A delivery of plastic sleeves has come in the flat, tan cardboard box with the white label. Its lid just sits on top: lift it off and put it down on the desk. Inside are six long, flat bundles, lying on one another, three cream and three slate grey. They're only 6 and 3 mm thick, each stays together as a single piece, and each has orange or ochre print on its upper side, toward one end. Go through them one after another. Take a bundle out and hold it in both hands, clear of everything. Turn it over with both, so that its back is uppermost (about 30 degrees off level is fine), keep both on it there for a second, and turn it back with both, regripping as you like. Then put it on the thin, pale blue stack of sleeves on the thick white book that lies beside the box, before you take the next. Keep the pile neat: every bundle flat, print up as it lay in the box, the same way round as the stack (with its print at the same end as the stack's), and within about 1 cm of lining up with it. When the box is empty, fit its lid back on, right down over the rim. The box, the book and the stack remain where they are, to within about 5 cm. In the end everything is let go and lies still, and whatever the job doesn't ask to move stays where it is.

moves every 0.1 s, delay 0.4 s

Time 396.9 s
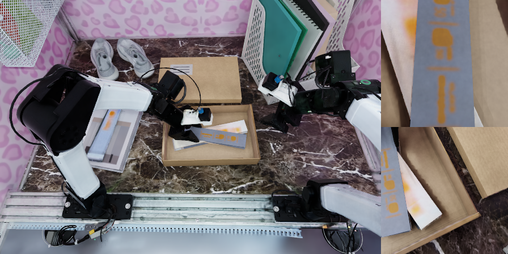C561 R546635343442573537542488590089 L499668340563577486480498402047

L499501502501500501495
L499495502503500500506
L499490502504500499500
L499476502508499496500
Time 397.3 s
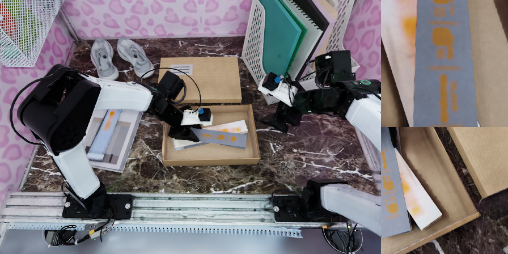C561 R546635343442573537542488590089 L499668340562577485480498402044

L498461503511499494500
L494448502512498492500
L493439500510498490500
L482444498501495493500
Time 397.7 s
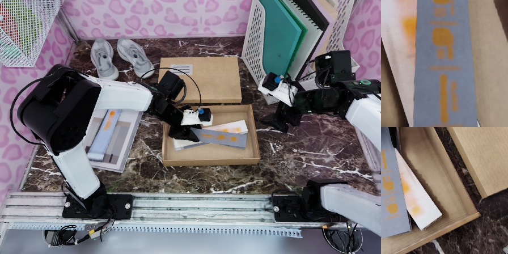C561 R546635343442573537542488590089 L499668340562577487479500402044

L473453496492492498500
R485505498497494500500 L467459495486491501500
R469510497495488499500 L467457494485491501500
R457514496492483498500 L478465489488494499500
